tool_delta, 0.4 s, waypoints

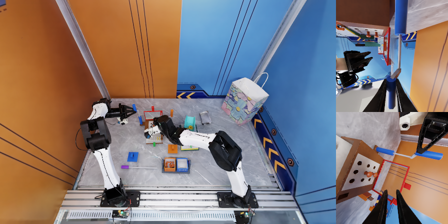R -80 721 539, -50 40 77, -37 -90 23, 17. L -224 693 594, 93 21 30, -31 1 95, 17. Camera 879, 0 76 64, 100 0 0

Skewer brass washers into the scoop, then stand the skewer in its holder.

R500500500500500500499 L544500509501502501483
